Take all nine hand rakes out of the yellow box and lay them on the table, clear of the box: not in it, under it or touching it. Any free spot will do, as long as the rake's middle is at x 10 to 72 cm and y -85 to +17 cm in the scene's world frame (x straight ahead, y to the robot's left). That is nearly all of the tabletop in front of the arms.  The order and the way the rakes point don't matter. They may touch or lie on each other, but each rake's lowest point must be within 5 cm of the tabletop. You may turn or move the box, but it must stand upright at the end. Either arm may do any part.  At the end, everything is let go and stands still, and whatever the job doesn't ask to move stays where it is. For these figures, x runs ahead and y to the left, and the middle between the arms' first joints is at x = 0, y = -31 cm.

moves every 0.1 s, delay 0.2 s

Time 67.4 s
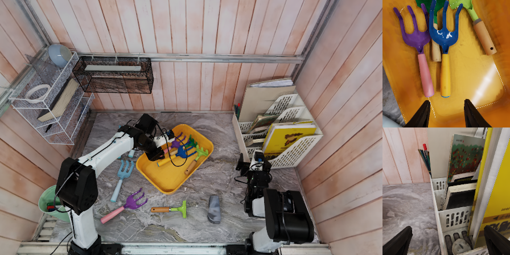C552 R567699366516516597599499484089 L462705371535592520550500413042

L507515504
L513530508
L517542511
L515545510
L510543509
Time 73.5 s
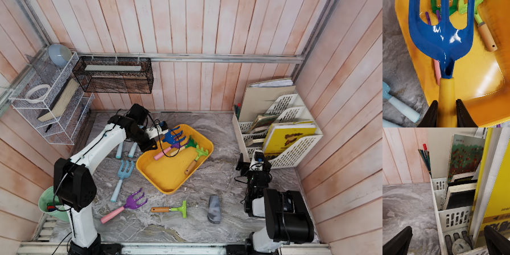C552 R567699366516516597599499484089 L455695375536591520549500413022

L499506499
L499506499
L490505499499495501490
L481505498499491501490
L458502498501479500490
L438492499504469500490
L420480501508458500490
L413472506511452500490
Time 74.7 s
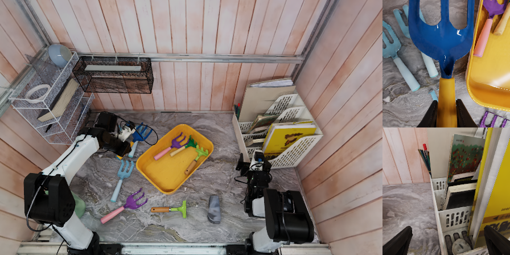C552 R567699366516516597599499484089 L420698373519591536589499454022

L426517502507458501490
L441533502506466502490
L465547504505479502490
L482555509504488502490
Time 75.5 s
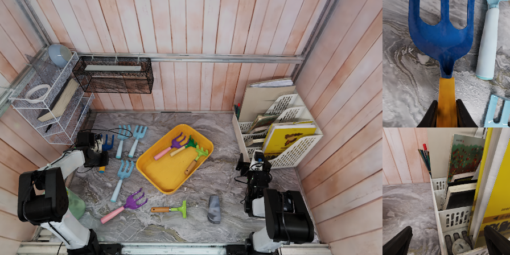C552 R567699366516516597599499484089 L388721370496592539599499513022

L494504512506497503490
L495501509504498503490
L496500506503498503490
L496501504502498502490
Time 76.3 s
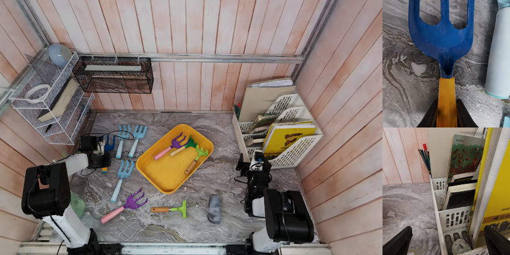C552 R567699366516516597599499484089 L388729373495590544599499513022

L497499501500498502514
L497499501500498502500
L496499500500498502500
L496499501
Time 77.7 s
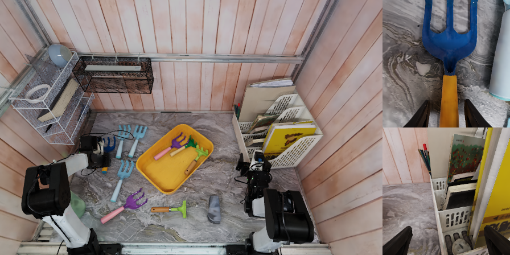C552 R567699366516516597599499484089 L386729373493590544599501515043

L523427502499509502500
L543425502496517503500
L568453499490528504500
L581482493484534506500
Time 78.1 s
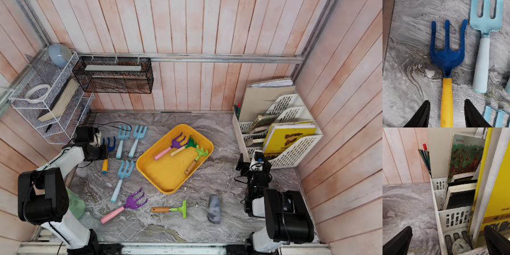C552 R567699366516516597599499484089 L387715376492589545599501515043

L585504489480538508500
L583516491479539510500
L580516494480540510500
L578511495482540510500
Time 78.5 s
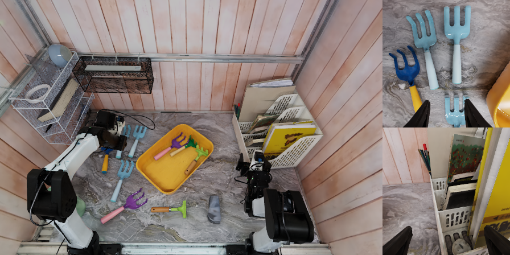C552 R567699366516516597599499484089 L417701381503591541597507477043

L570506496484537509500
L564506493485534509500
L546507489486527508500
L532508486487521507500
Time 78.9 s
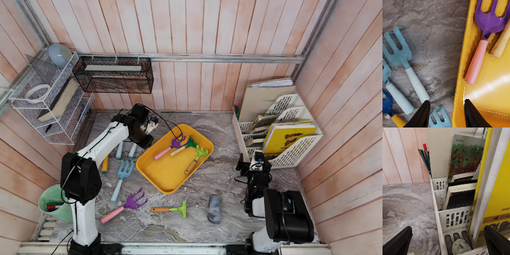C552 R567699366516516597599499484089 L445703385508596527580510441043

L516507483488515506500
L508505484490511505500
L501504485492507503500
L498504487493505502500
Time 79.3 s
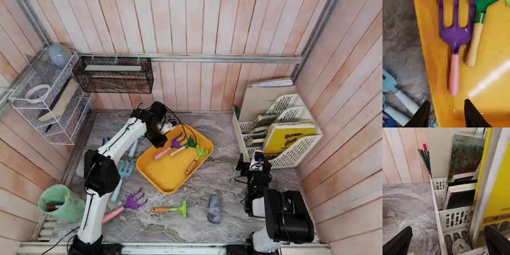C552 R567699366516516597599499484089 L458704386507598520566510425043

L497505489494503502500
L498504491495503501500
L499504492496503501500
L499504492496502501500
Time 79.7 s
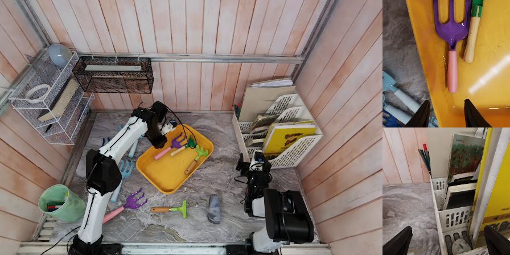C552 R567699366516516597599499484089 L458704384506598517563509423043

L500504493496502500500
L500504495497501500500
L501503497
hold
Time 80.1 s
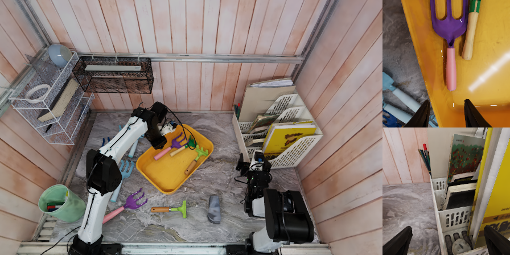C552 R567699366516516597599499484089 L457705383505599515562509422043

hold
hold
hold
L501502500501500500500
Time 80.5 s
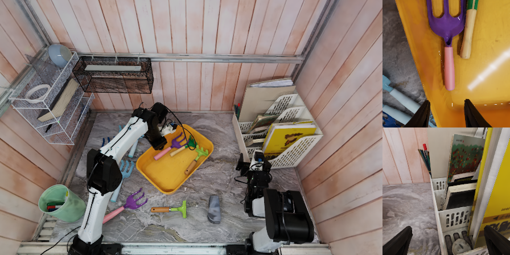C552 R567699366516516597599499484089 L457706382505599513562507422043

L502506501502499499500
L505515501505499499500
L507520502508498499500
L511519506513497497500
L514511514518496496500
L513506520520496495500
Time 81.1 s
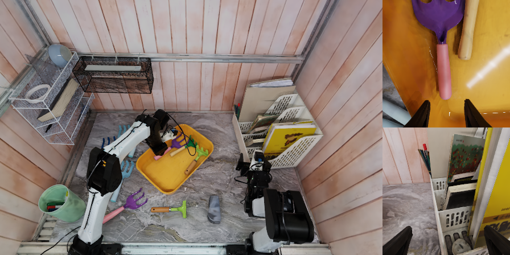C552 R567699366516516597599499484089 L457715380504600509561505421043

L511506523518496495500
L507506522515496496500
L505511517511497497500
L503509512508497498500
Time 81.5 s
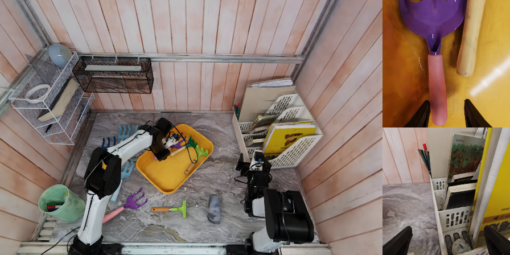C552 R567699366516516597599499484089 L460724380505598518562511422043

L502508510506497498500
L500506509505497499492
L498505507503498500492
L497505505502498500500
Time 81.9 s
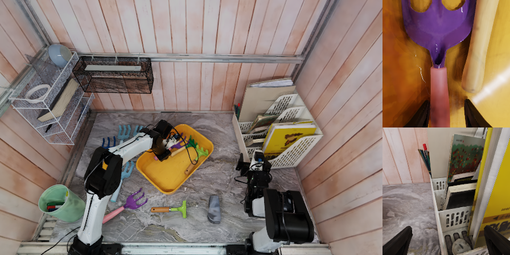C552 R567699366516516597599499484089 L461728383508597524563514424043

L497505503
L497504503
L498504502
L498504502
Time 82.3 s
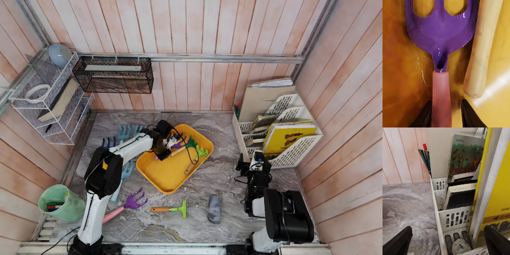C552 R567699366516516597599499484089 L462728384509596525563514424035

L498504501
L498504500
L498504499
L498503499
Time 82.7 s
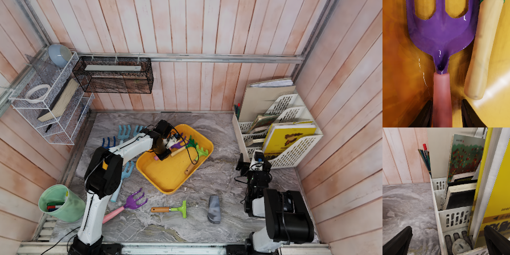C552 R567699366516516597599499484089 L462728384509596526563515424035

L498503499
L498503499
L498503499
L498504499
L498503499500499501465
L498503499500499501465
L498502498500499501479
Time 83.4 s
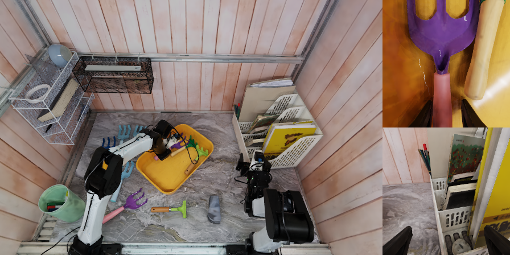C552 R567699366516516597599499484089 L462729384509596527564515424029

L497502499500499501478
L497502499500499501478
L498493497
L499484496
L500465495
L500446494
L503423497
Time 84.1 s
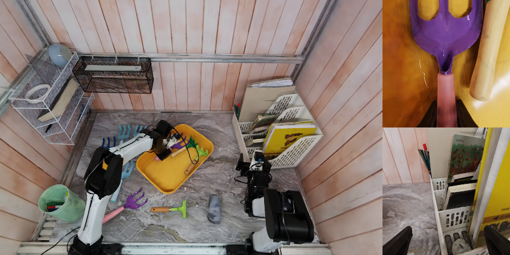C552 R567699366516516597599499484089 L462729384509596527564515425023

L508406502503499499490
L502408512506500498490
L491423515507500497490
L482455510503500499490
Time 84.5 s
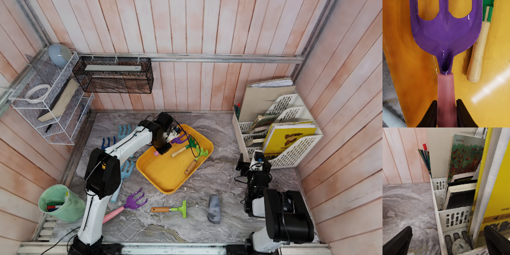C552 R567699366516516597599499484089 L463713386508596527565515425023

L478477508501501500490
L484486505
L494489502
L501489500501503500490
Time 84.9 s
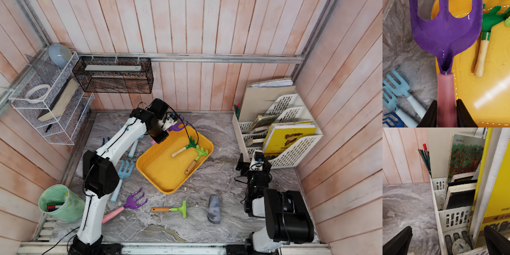C552 R567699366516516597599499484089 L460699391509594532567518428023

L504489500501503499490
L504488501502503499490
L504488501502502499490
L504488501502502499490
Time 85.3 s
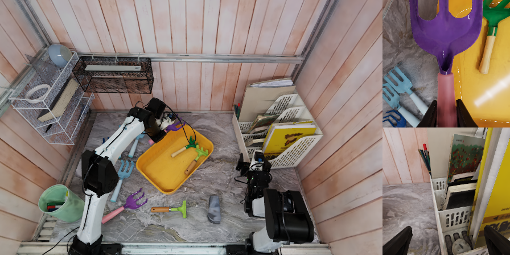C552 R567699366516516597599499484089 L457699392508595531567518428023

L503491500
L502495499
L501499498
hold
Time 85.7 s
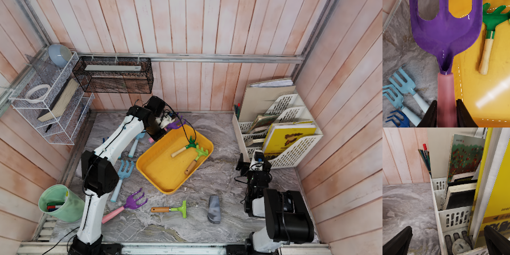C552 R567699366516516597599499484089 L458697392509594533566519427023

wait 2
L494498507502500498490
L488497514504499497490
L472497533509499495490
L457498550513498493490
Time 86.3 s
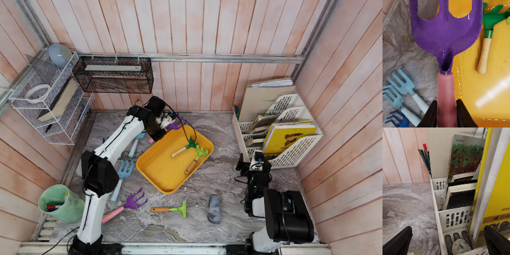C552 R567699366516516597599499484089 L459697392510594532565518426023

L449514558512497493490
L452530559509498494490
L474558540500500498490
L492577523493502501490
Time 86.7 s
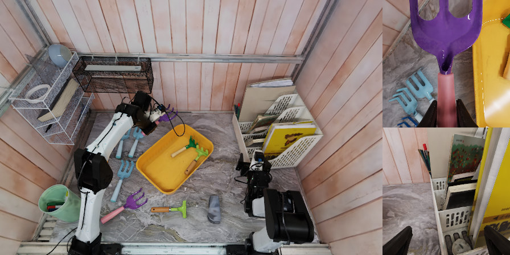C552 R567699366516516597599499484089 L445697405514590541569521431023

L506570509491503502490
L507552505494503501490
L505529507
L502516508
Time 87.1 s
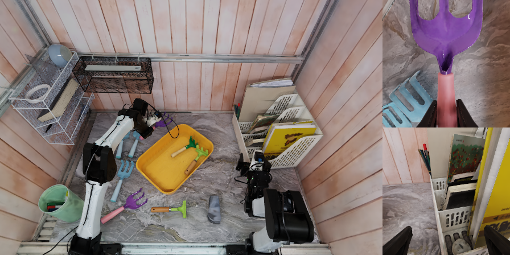C552 R567699366516516597599499484089 L440721411512594532569516429023

L501510508503500499490
L500511504
L500512502
L499513500
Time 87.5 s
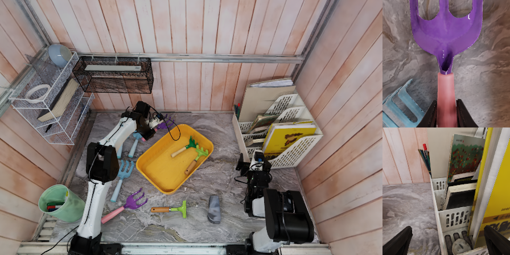C552 R567699366516516597599499484089 L441725413513593533568516429023

L499511500499500500504
L499510499
L499510499498500500522
L499510499498500500522
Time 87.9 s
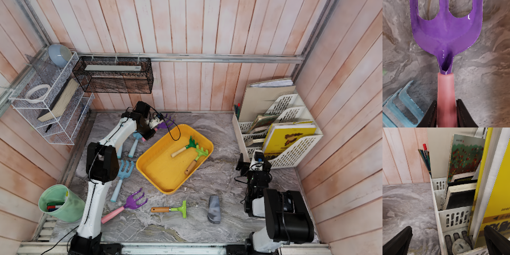C552 R567699366516516597599499484089 L441725413513593534568517429023

L499509499499500500514
L499509499
L499510499
L499510499
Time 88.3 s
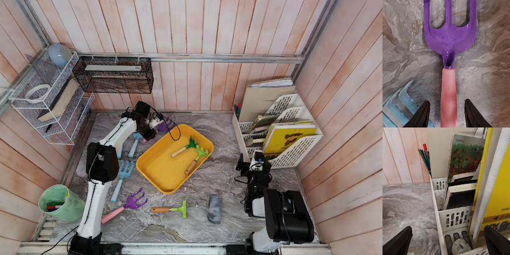C552 R567699366516516597599499484089 L441725413513593534568517429043

L499509498
L499509498
L499506498
L499502500
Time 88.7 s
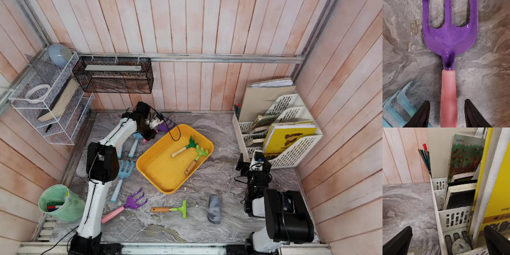C552 R567699366516516597599499484089 L441726413513593534568517429043

hold
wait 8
L500491501
L500483501502500499500
L501464499505500498500
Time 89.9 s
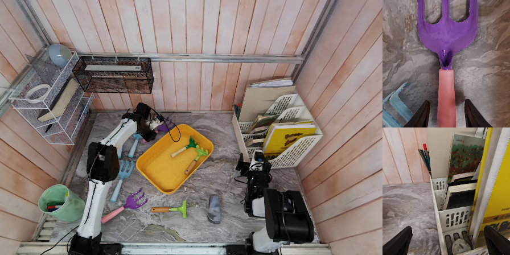C552 R567699366516516597599499484089 L441727413513594533568516429043

L503447497507500498500
L516429485508503496500
L529415474509504494500
L548429458504508492500
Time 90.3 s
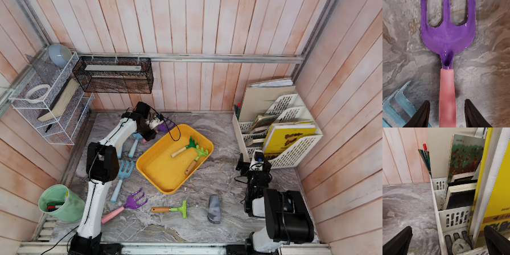C552 R567699366516516597599499484089 L441724413514593534568516429043

L561451447498510491500
L563478442493510491495
L557496441489509492495
L545497449489506494500
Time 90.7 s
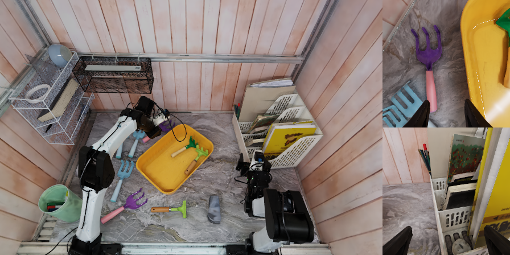C552 R567699366516516597599499484089 L456705402523590537561515423042

L536489459492504494500
L525482471496501494500
L516481477498500495500
L507481484499499496500
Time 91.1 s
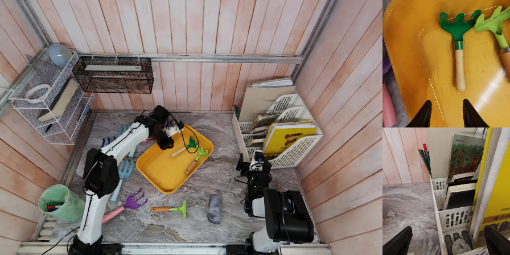C552 R567699366516516597599499484089 L471709387530593522553503416039

L503480491501498497500
L501480494501498497500
L500481494501498498500
L500481494
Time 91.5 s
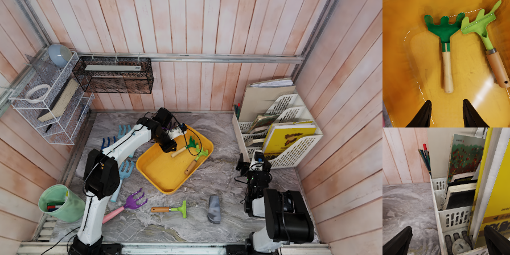C552 R567699366516516597599499484089 L474710383532593520553500415039

L500480494
L500482495
L500488496
L500497497
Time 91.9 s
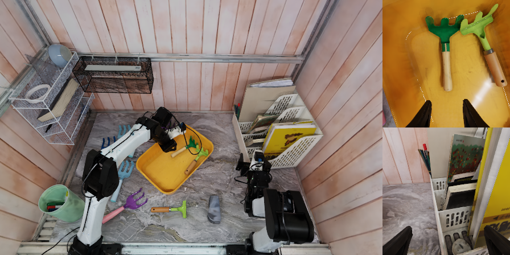C552 R567699366516516597599499484089 L474707383532592521554500416039

L499505498
L499507499
L500505500
L500505501
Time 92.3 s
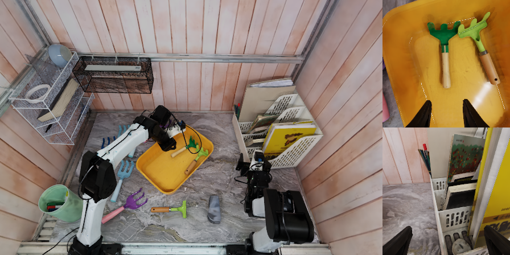C552 R567699366516516597599499484089 L474703382534592522554500416039

L500505501
L500505501
L500504501
L500504501
L500504501
L503512503499500502500
L506519506498499503500
L512531511497497505500
L516538516496496507500
L514539516497495507500
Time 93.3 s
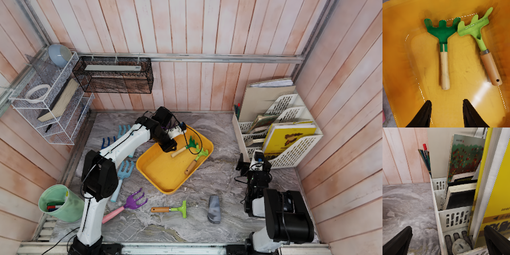C552 R567699366516516597599499484089 L475708382532593519554499416039

L509538513498495506500
L502533507499496505500
L499526508501497503500
L500518510503498501500
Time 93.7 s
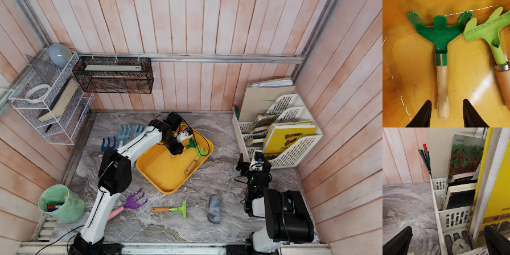C552 R567699366516516597599499484089 L481720385527595516556498417039

L500516508503498501500
L498514505502498501492
L498513504502499502492
L498509504
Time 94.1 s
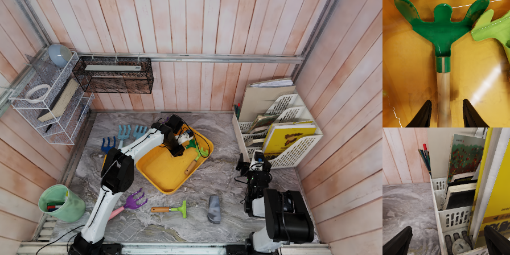C552 R567699366516516597599499484089 L481727386526595516557498418037

L498506504
L498505503
L497506502
L497506502
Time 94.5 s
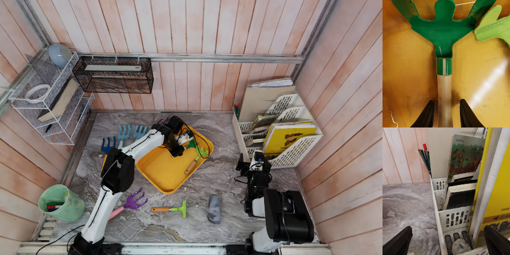C552 R567699366516516597599499484089 L481728386526595517558499418031

L497505501
L499504501
L499502501
hold
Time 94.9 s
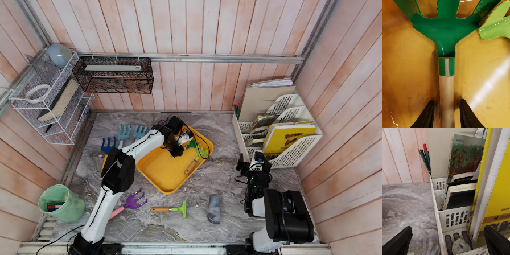C552 R567699366516516597599499484089 L481729387525595518558500418031

hold
L500501500499500500469
L500501500499500500469
L500501499499500500484
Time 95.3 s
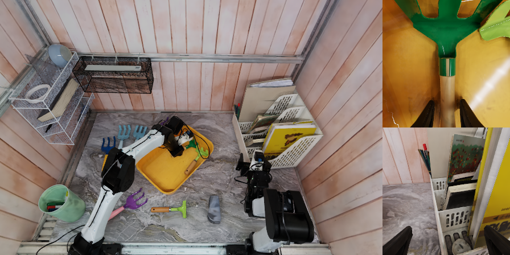C552 R567699366516516597599499484089 L481729387524595518558501419024

L500501499499500500484
L499501499499500500484
L498497502
L496494505
L494479505
L494466503
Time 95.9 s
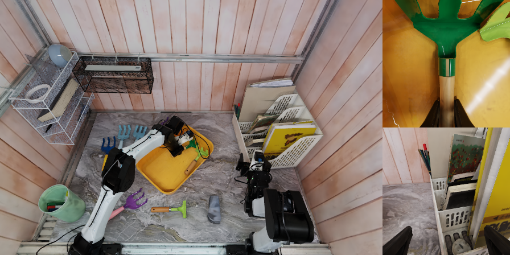C552 R567699366516516597599499484089 L481729387524595518558501419017

L492447501
L490432499
L482425493
L475423485
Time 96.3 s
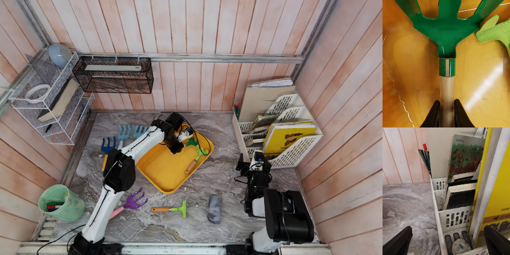C552 R567699366516516597599499484089 L480722388523596517558500419017

L468435479
L465437479
L472445483504501496490
L481455488505501496490
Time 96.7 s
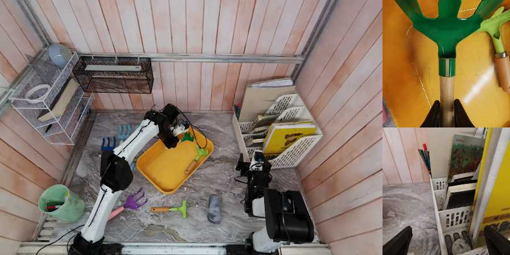C552 R567699366516516597599499484089 L473709386521597514559499419017

L492467494505502496490
L498476497505502496490
L500477498505502496490
L501475499505502496490
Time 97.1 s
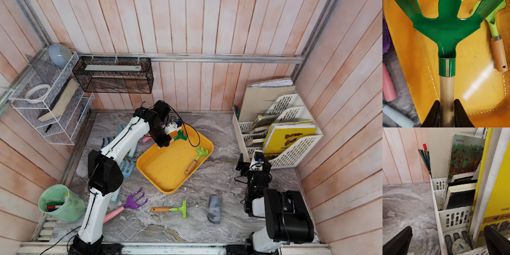C552 R567699366516516597599499484089 L467703383520597514560499420017

L502471501506502495490
L502470501506502495490
L501471501506501495490
L501474501506501496490
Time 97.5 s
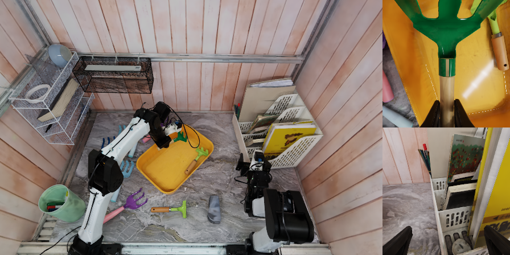C552 R567699366516516597599499484089 L467704382520597512559498419017

L500484502504500497490
L499497501
L499508501
L499511500
